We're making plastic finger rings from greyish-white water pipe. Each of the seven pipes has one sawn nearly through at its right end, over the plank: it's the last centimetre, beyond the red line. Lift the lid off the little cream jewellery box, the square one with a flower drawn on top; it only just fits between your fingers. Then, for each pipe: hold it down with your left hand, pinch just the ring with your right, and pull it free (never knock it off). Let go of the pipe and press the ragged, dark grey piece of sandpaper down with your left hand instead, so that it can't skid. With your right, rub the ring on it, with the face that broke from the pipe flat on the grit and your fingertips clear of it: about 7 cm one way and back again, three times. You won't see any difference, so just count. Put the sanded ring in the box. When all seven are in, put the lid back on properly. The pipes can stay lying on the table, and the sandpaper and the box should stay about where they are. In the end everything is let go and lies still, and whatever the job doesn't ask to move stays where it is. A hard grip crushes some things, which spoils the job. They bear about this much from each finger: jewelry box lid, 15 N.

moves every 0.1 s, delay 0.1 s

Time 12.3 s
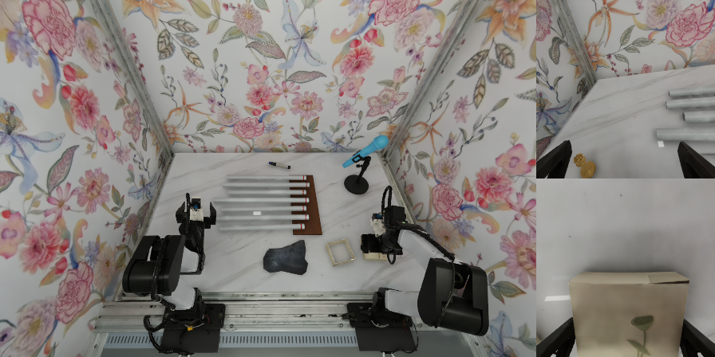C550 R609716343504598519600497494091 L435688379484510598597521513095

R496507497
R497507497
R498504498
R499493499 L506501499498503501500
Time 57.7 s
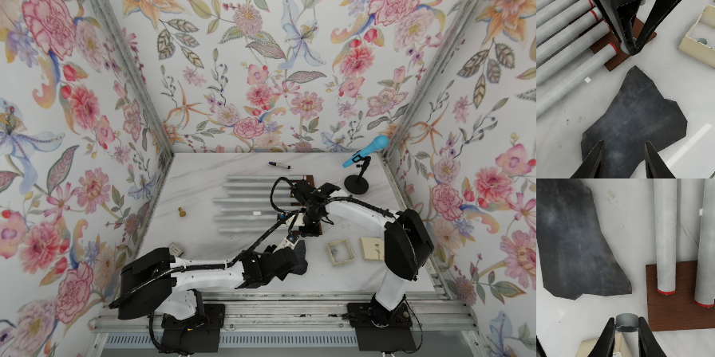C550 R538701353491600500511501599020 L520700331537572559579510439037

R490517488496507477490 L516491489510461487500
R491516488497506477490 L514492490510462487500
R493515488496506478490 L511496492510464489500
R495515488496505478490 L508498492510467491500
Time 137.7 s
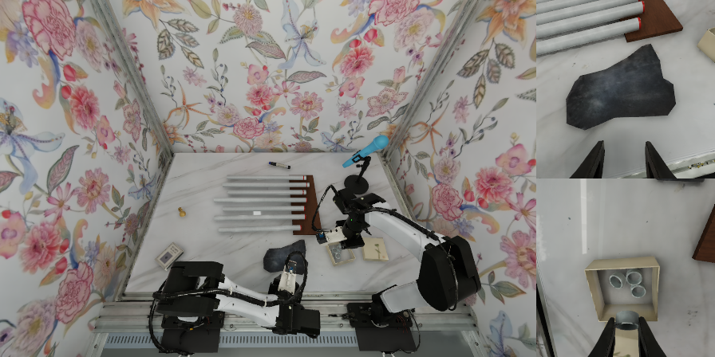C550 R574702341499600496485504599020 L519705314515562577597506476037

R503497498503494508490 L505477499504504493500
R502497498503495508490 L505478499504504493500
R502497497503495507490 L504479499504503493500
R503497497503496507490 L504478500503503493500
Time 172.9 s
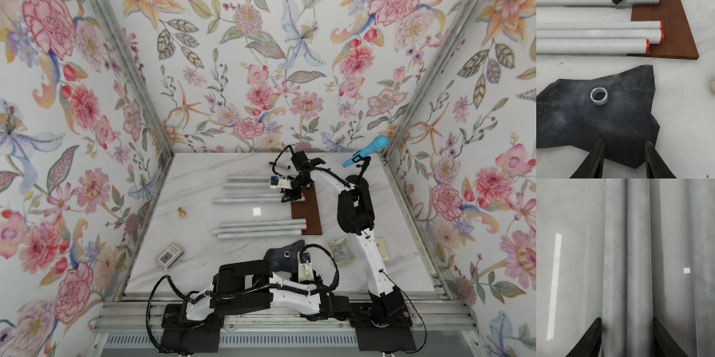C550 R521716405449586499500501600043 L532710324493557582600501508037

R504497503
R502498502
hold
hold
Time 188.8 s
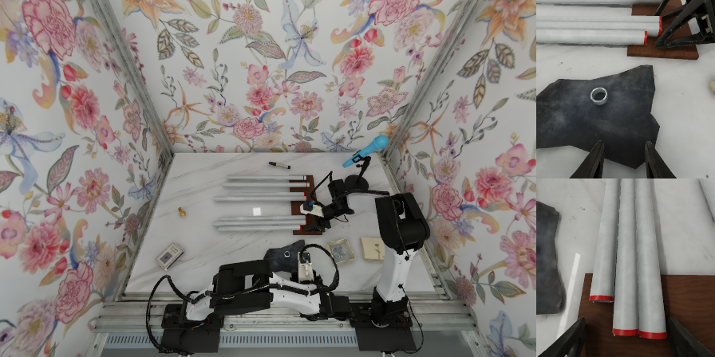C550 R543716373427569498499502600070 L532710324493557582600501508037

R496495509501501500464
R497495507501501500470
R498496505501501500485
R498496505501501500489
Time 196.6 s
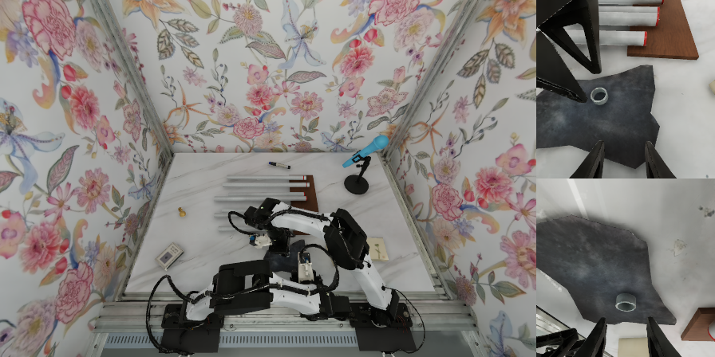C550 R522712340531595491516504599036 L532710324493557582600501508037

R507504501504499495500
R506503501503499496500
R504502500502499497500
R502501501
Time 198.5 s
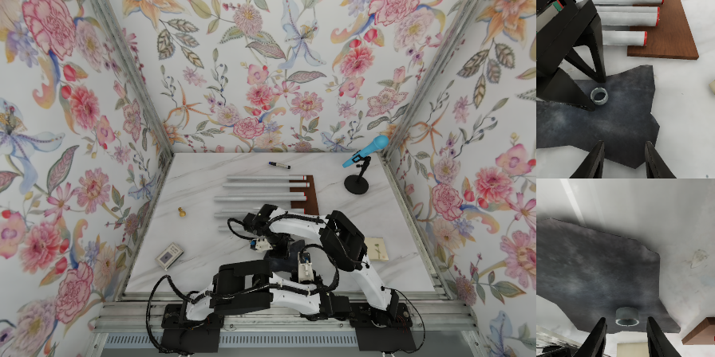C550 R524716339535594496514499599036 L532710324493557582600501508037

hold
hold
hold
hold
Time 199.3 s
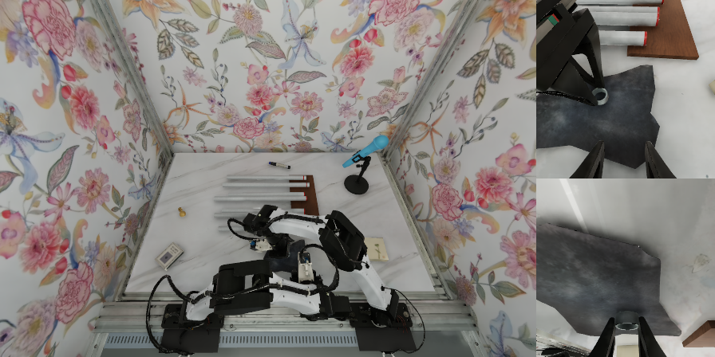C550 R523717339535594496514499599020 L532710324493557582600501508037

R500496500500500500480
R500491500
R502490504500502500490
R504490507
R505490509500503500490
R505490510500504500490
R505490511500504501490
R505491511500504500490
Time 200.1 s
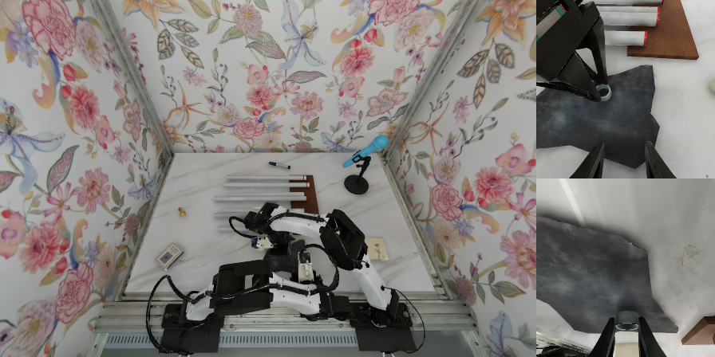C550 R525716341535594495516499599020 L532710324493557582600501508037

R505492509500503500490
R503492507
R502493504
R501493503
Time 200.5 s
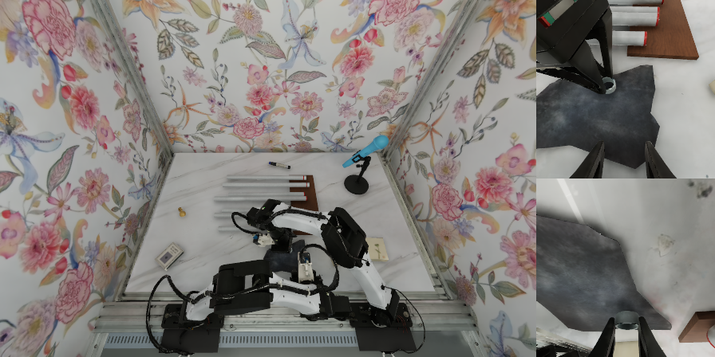C550 R526716343535594494519499598020 L532710324493557582600501508037

R501493503
R501493503
R501495502
R501497501
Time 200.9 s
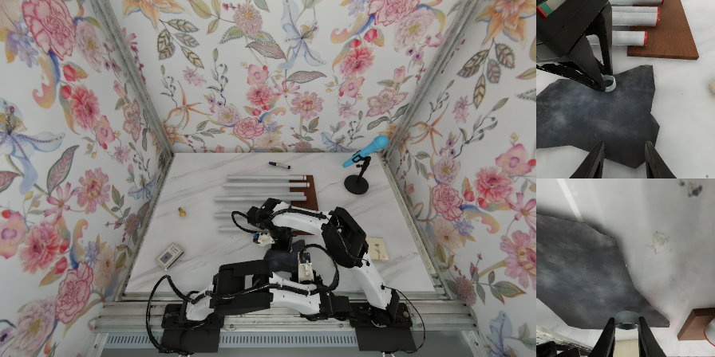C550 R526715344535594494519499598020 L532710324493557582600501508037

R501498500
hold
hold
hold
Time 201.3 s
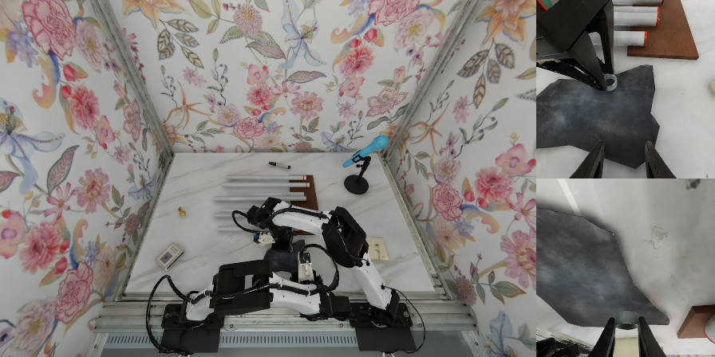C550 R526714344535593494519499598020 L532710324493557582600501508037

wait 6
R499501501
R499503501
R499504501
R499505501
R499506501
R499506501
R499506501
R499506500
R499506500
R500506500
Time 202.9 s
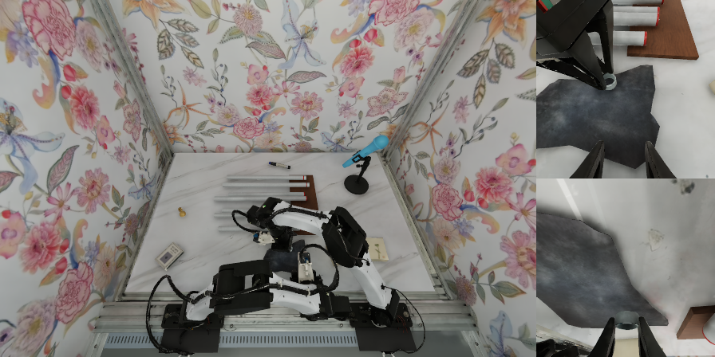C550 R526714344534594494519499598020 L532710324493557582600501508037

R501505499
R502505498
R502504498
R501503499
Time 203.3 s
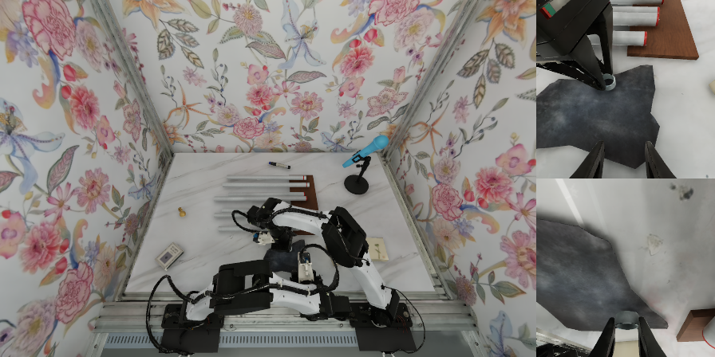C550 R526715344534594494519499598020 L532710324493557582600501508037

hold
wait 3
R500500500 L500508500
R500501500 L500515501
R500503500 L500520501
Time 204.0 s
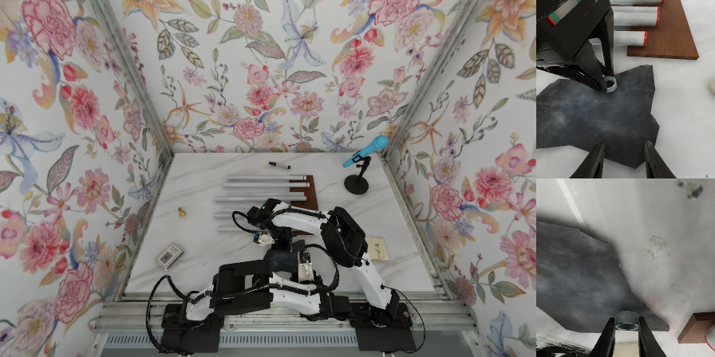C550 R526716344535594494519499598020 L532710324493557582600500508037

R500505500 L499525501
R500506500 L499528500
R500506500 L499528499
R494504492500497501490 L499521498
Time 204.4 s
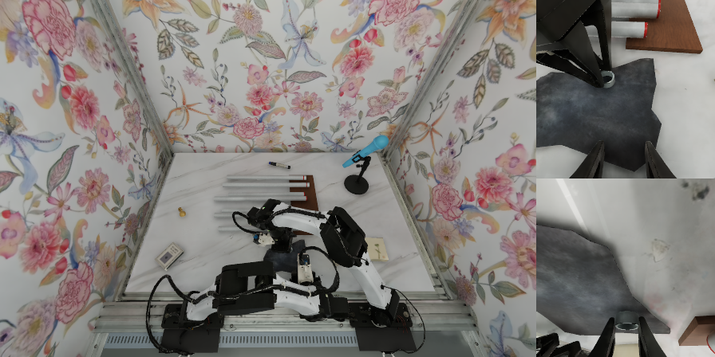C550 R526717344535594494519499598020 L533715324494557582600500508037

R489504485500494501490 L499515499
R483504476500491500490 L498513499
R478504468499489501490 L498513500
R474504459497488502490 L498513500
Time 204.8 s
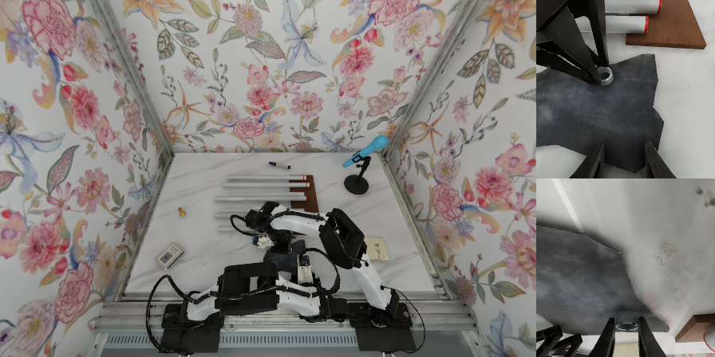C550 R525717342537593499514496599020 L533716324494557582600500508037

R474504457496488503490 L498513500
R476504457495489503490 L499512499
R477504456495490503490 L499512498
R488504477494498504490 L498512498497499501500
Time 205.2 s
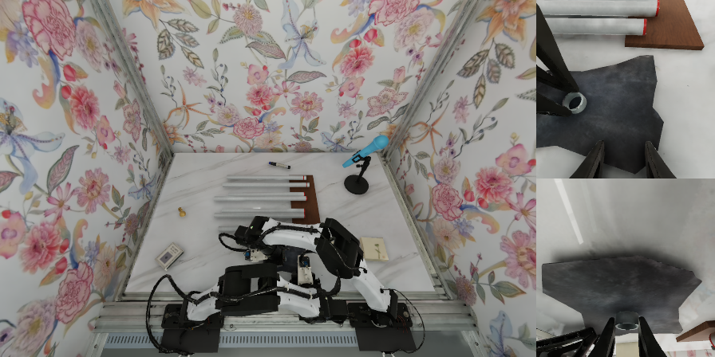C550 R519717333538592506499494600020 L533716324494555584600501507037

R500504501494507504490 L498511498496499501500
R504504509494509504490 L498511499495499501500
R509504518495512503490 L498511499495499501500
R514504527499512502490 L498511498495499501500
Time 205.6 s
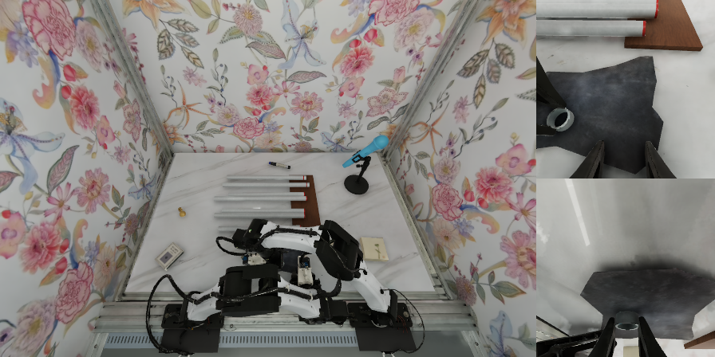C550 R517717330535593500501500600020 L533716324494554584600501506037

R520504535501513500490 L498511499495499501500
R525504541502513499490 L498511499495499501500
R528504542503513498490 L498511499495499501500
R529504538503512497490 L498511498495499501500
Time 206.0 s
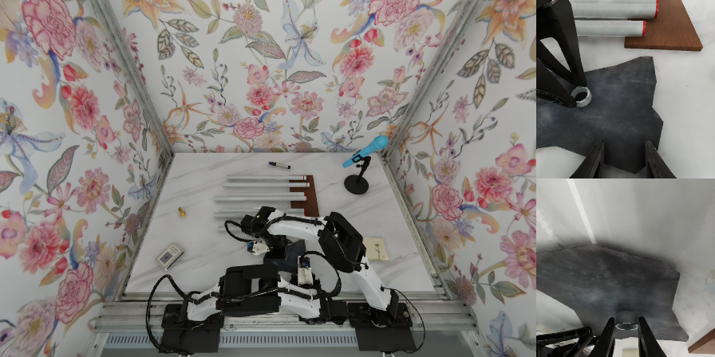C550 R522717338532594493515502599020 L533716324494554584600501506037

R512504513503502497490 L498511498495499501500
R495504490502494497490 L497511499495499501500
R490504483502491497490 L497511498495499501500
R485504476501489498490 L498511498495499501500
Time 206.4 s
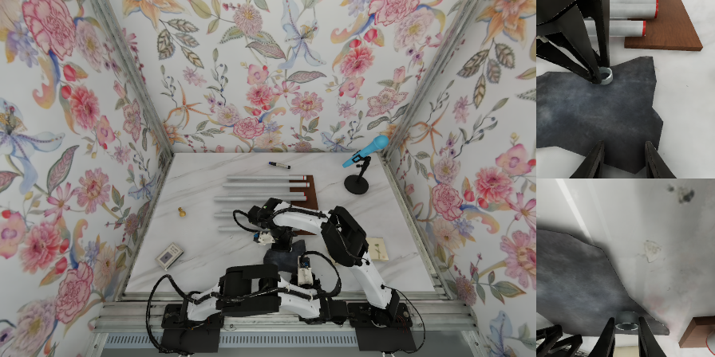C550 R525717344533594495519499598020 L533716324494553584600501506037

R482504470499490499490 L498511498495499501500
R480504465498489500490 L497511498495499501500
R479504461497489501490 L497511498495499501500
R479504459496489501490 L498511498495499501500
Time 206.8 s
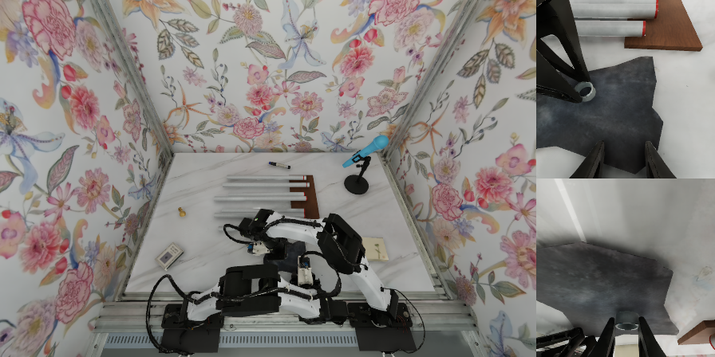C550 R521717338536593501508496600020 L533716324494553584600501506037

R480504458495489502490 L498511498495499501500
R491504480495498502490 L497511498495499501500
R503504504495506502490 L497511499495499501500
R506504511495509502490 L497511498495499501500
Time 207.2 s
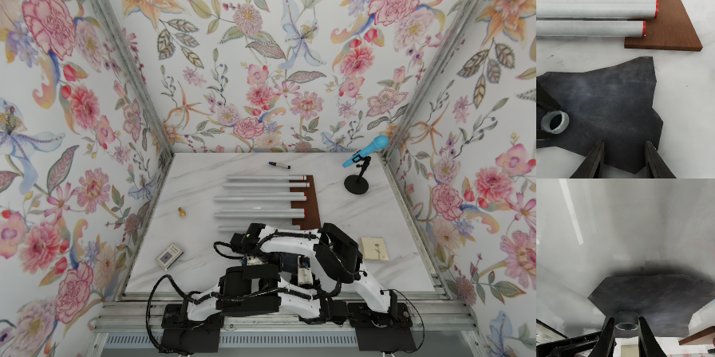C550 R516717329536593506496495600020 L533716324494553584600501506037

R512504520496511502490 L497511498495499501500
R516504528499511500490 L497511499495499501500
R521503535501512499490 L497511498495499501500
R526504540502513498490 L497511498495499501500
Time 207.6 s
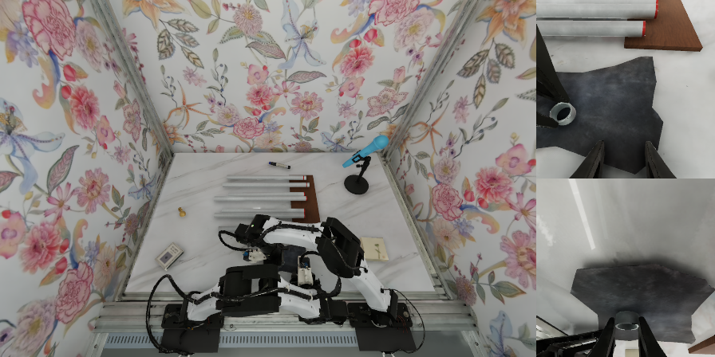C550 R518717333533594496507502600020 L533716324494553584600500506037

R529504539502513497490 L497511498495499501500
R528504534502511497490 L497511498495499501500
R512504511501502497490 L497511498495499501500
R495504489501494497490 L497511498495499501500
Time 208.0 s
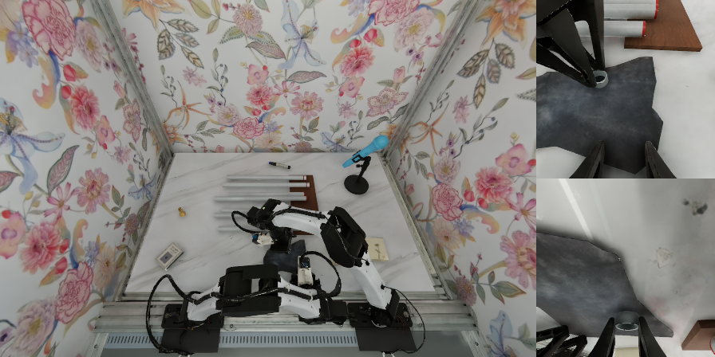C550 R525717344532595492521501598020 L533716324495553584600500506037

R491504483501491497490 L497511498495499501500
R487504475501490498490 L497511498495499501500
R483504469499489499490 L497511498495499501500
R480504463497489500490 L497511498495499501500
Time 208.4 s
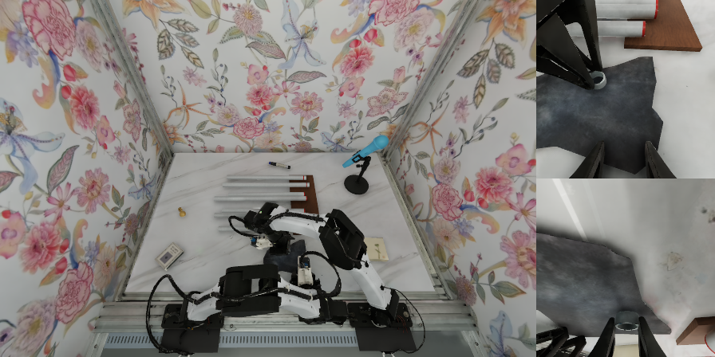C550 R524717342536593499514496599020 L533716324495553585600500506037

R476504456495488501490 L498511498495499501500
R477504454495489502490 L497511498495499501500
R479504456495489502490 L497511498495499501500
R492504482495498502490 L497511498495499501500
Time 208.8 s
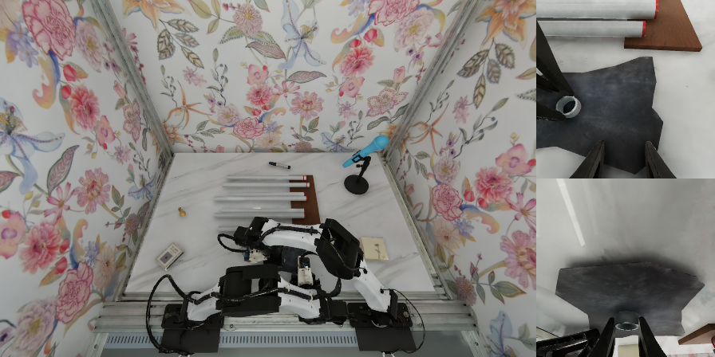C550 R518717332537593506499494600020 L533716324495553585600500506037

R503504503494507503490 L497511498495499501500
R506504510494509503490 L497511498495499501500
R511504519496511502490 L497511498495499501500
R516504527499511500490 L497511498495499501500
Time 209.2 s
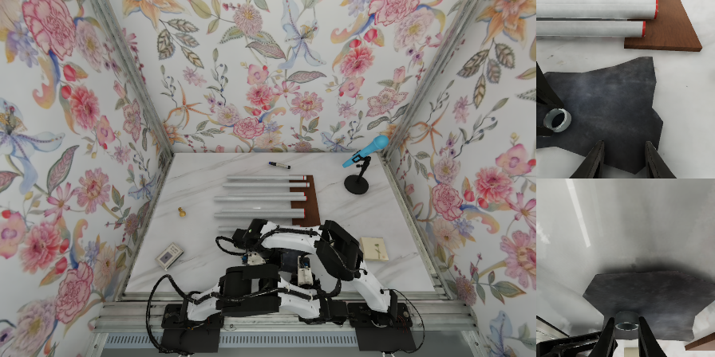C550 R517717330535594500501500600020 L533716324495553585600500506037

R522503536501512499490 L497511498495499501500
R526503541502513498490 L497511498494499501500
R500500500500500500490 L500500500500500500500
R500500500500500500490
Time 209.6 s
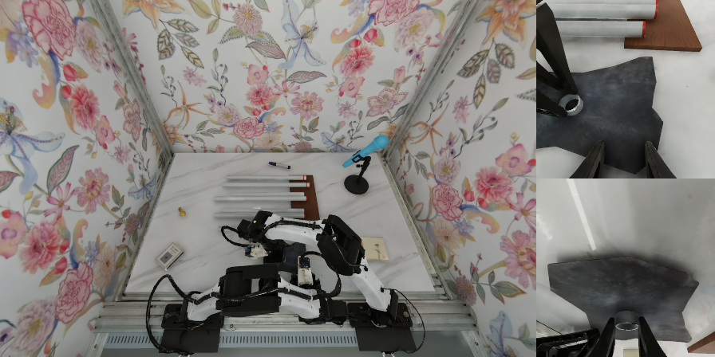C550 R519717335533594495510502599020 L533716324495553585600500506037

R497500494
R497500494
R499500497
R508503509500503499490 L499507499496499501500
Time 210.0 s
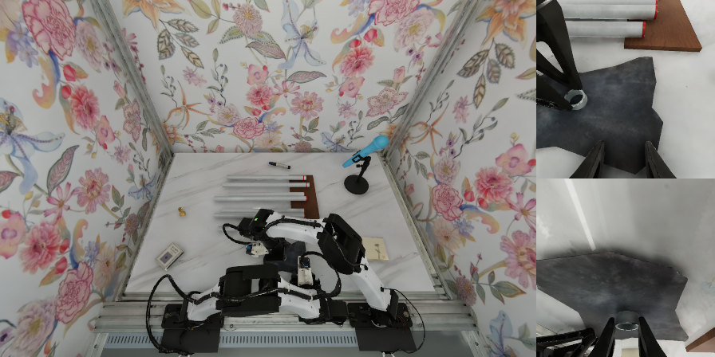C550 R520717336533594496510501599020 L533716324495553585600500506037

R517506520501507498490 L498512498494499501500
R517506520501507498490 L498513498493499501500
R524506528501509497490 L498512498494499501500
R529506534502511496490 L497512498494499501500
R526499529503508495490 L497502499494499501500
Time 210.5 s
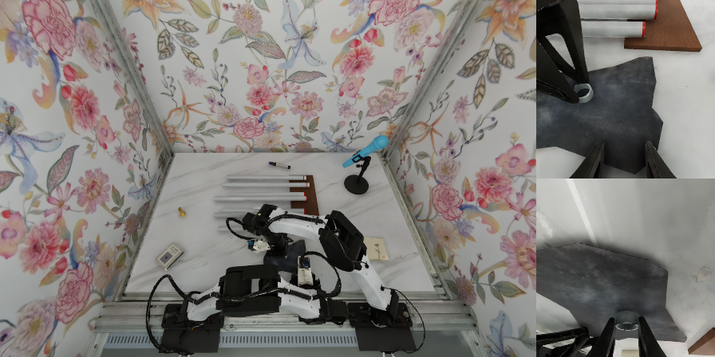C550 R521717339531595492517503599020 L533716324495553585600500506037

R500500500500500500490 L500500500500500500500
R500500500500500500490
R496500495
R497500496
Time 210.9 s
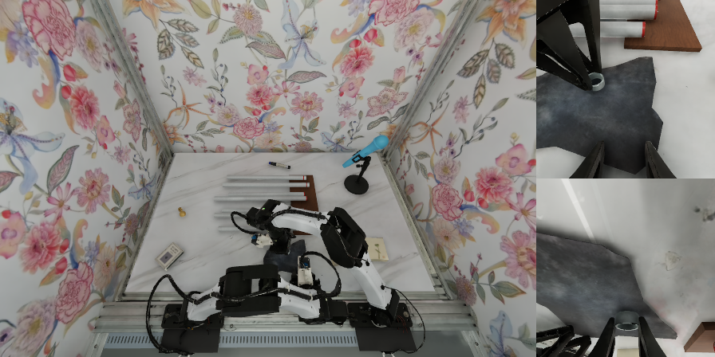C550 R524717342531595491520502598020 L533716324495553585600500506037

R507503506501502498490 L499507499496499501500
R517505516502504496490 L497513498493498501500
R515498514502503496490 L497502499493498501500
R514491513502503496490 L497492500494498501500
R524481515502499500490 L498482500494499501500
R529472511500494504490 L498472500494499500500
R535465507500490509490 L495468498495501500500
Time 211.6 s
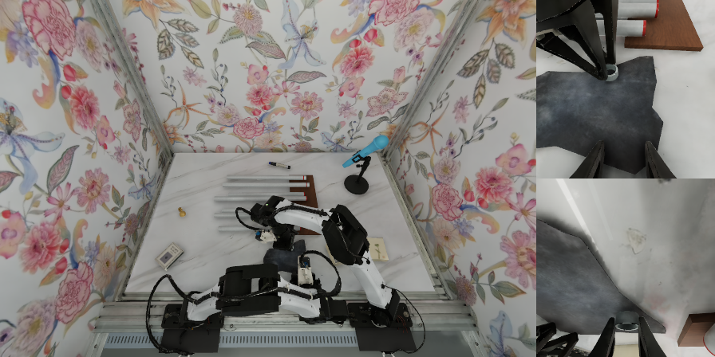C550 R529717346534594491522501598020 L533716324494555583600500507037

R534458507502488514490 L493464495497504501500
R529460506503487515490 L492461494500507501500
R527467504503486516490 L488464492501509501500
R528474502502485516490 L487467491502511501500
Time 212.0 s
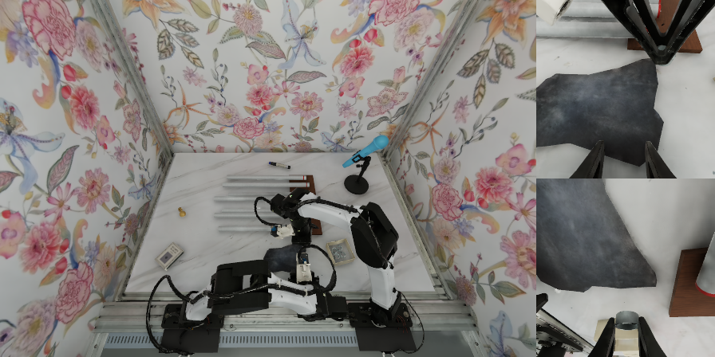C550 R543707347526596493514503599020 L531712324495559581600500505037

R532477499501484516490 L489469489502512500500
R519481500501487514490 L496472493502509499500
R518482499502486515490 L497473492502510498500
R521485498501485516490 L495474491502511498500
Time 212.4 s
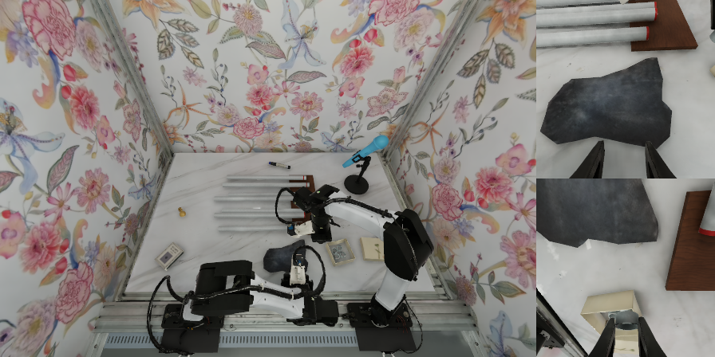C550 R555701347517598496504504600020 L527708321502560580600503496037

R529486494500484517490 L489473489502513498500
R531488496502485517490 L492471489502513497500
R524493496502484517490 L494472490502512497500
R517498496502484515490 L496476492502511497500
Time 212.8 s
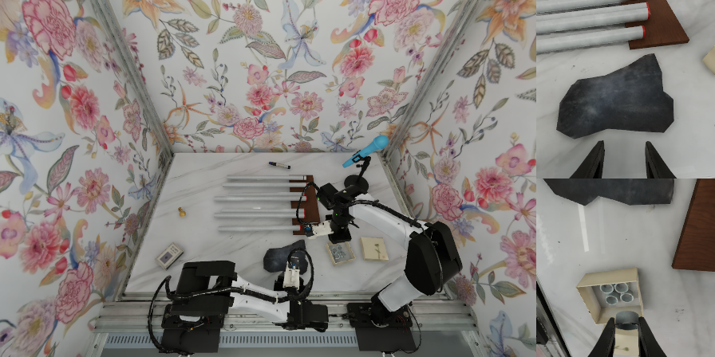C550 R567699345507600496494505600020 L522705317510560579599503485037

R511499498502485514490 L496479493502509498500
R502497500503489511490 L499481496502506498500
R500496500503490510490 L500481496502505497500
R500496500504492510490 L499482497502505497500
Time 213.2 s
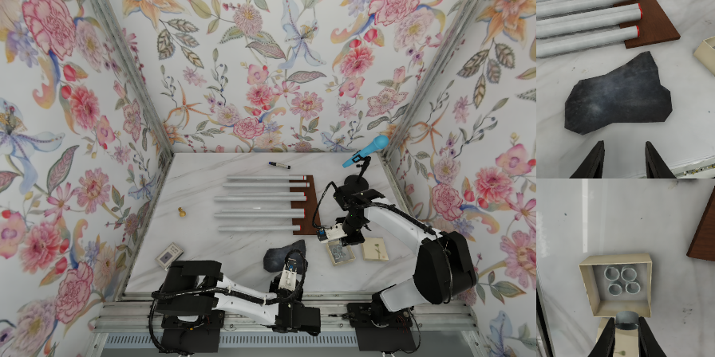C550 R574701344499600495484505599020 L520703315516560578597503478037

R502498499503494509490 L498482496502505497500
R502497500503494508490 L499481497502505497500
R500496501503494508490 L499481497502504497500
R500497501503495508490 L499482498502504497500
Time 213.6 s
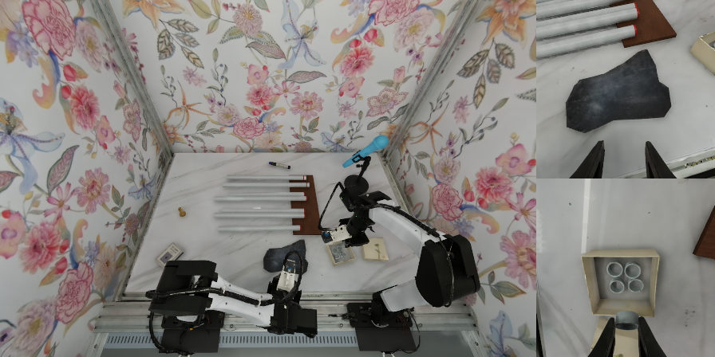C550 R577702343496600494479505598020 L519703314519560578597503474037

R500497500503495508490 L499482497502504497500
R499496500503496508490 L499483498502504497500
R496495501504496507490 L500483498502503497500
R494494501504497506490 L501483500502502497500
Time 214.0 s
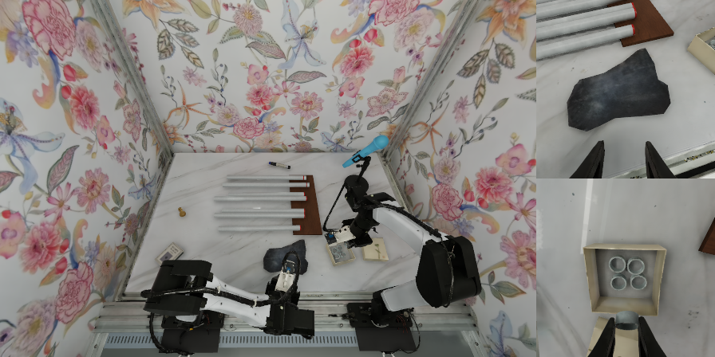C550 R579703343493600494476505597020 L519702313521560577596504471037

R493493501504498505490 L501483500502501497500
R493493501503499505490 L501484500502501497500
R493493501503499505490 L501483500502501497500
R493493501503499505490 L501485500502501497500
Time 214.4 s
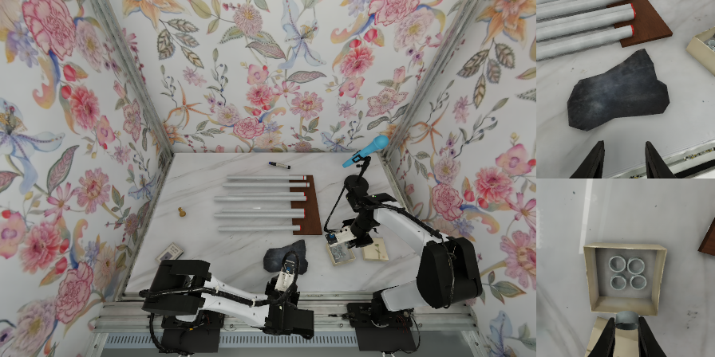C550 R579703343492600494475503597020 L519701313522560577596502471037

R494494501503499504490 L501489501
R496497500501500503490 L500494502
R498499500 L500496502
L500497502
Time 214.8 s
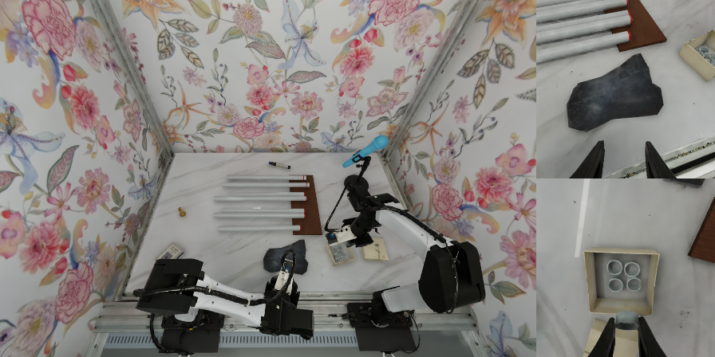C550 R578701343488599497474500597020 L519699313524560577595500470037

L501497501
L502498501
L502498500
hold
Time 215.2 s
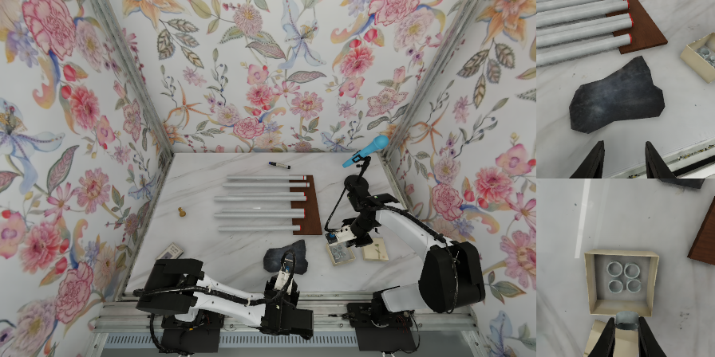C550 R577701343488599497474500597020 L519698313524558578595501470037

hold
hold
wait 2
R501505500 L500501506500502501500
R501510501 L499500513500504502500
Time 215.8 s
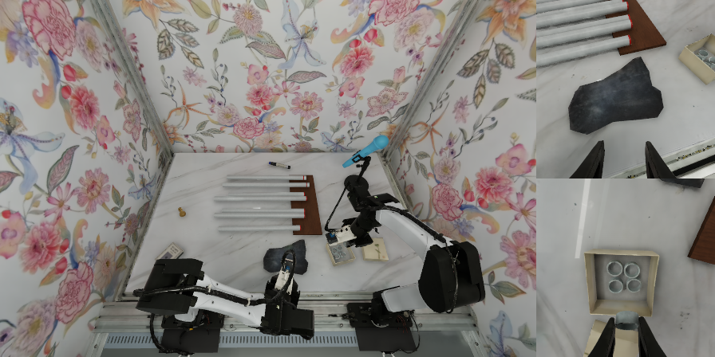C550 R577701343488599497474500597020 L519698313524558578595501470037

R502516501 L498499522501507503500
R502520502501500499490 L497500528500510503500
R502521503 L499501531499513504495
R501521505 L504502532498517504495
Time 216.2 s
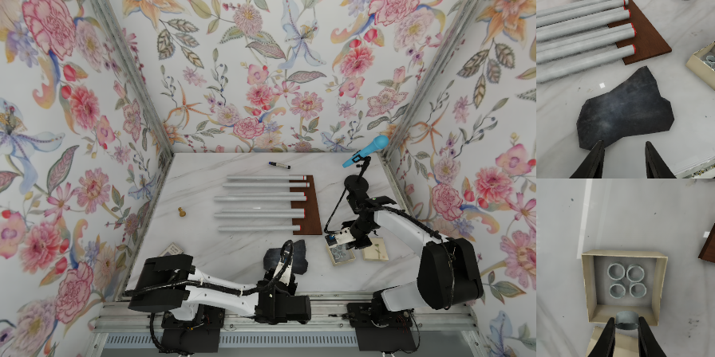C550 R578706342488599495475502597020 L517697321525557578594505466036

R501519506 L507501534498519504500
R502517507 L509501534499522504500
R502510506503500499490 L512499535499524504500
R501506505 L513498535499525503500
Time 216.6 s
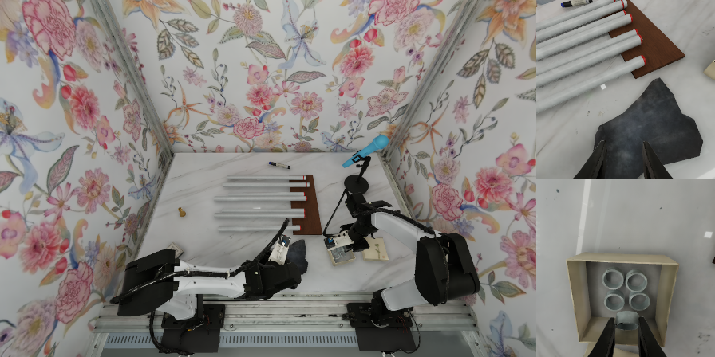C550 R578711343488599495475502597020 L515696333528560575590510459033

R501502504 L515498522499521501500
R501502502501500498514 L515497521500522500500
R502502501501500498508 L515497524500523501500
R502502501501500498506 L512497521500519499500
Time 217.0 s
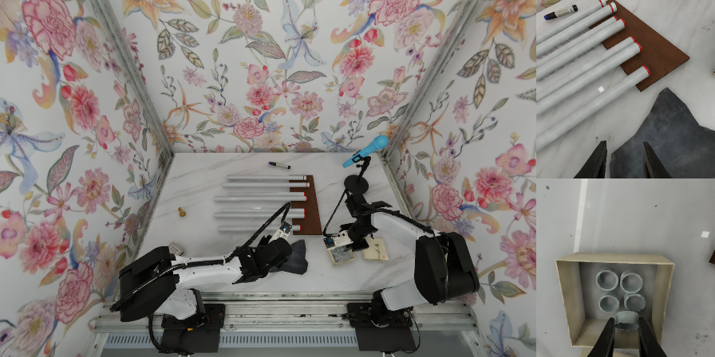C550 R578712344487599497475500597021 L515696344534563570582515446033

R502493500 L513496526500520499500
R501484500 L518493528501522499500
R501483500 L518491525501519498500
R500473501 L517489529502520498500
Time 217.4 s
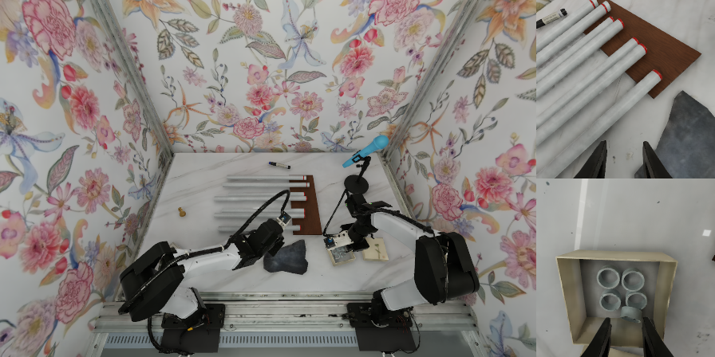C550 R579712344489599496475501597028 L513698353539566564574518435033

R500466501 L517490530502522498500
R500469500 L516491526501519497500
R498471509501501502500 L513492529501519498500
R495475516500502503500 L514493529501522499500
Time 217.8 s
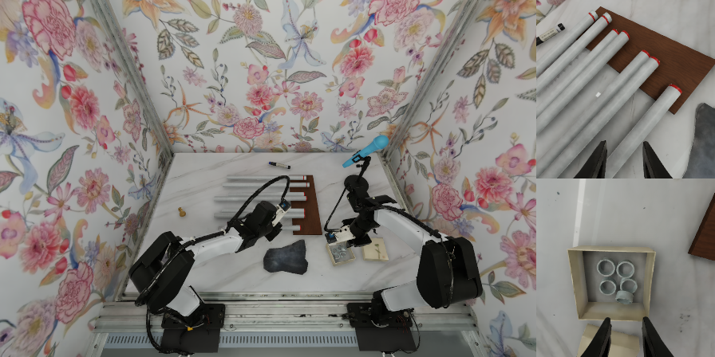C550 R578704345489599499475499597028 L513696366545567559565521427033

R494480516500502503500 L514494523501520499500
R491485524500502506500 L510496524501519499500
R489487528499503508500 L510498521500520500500
R488487531500504508500 L511498522500519500500
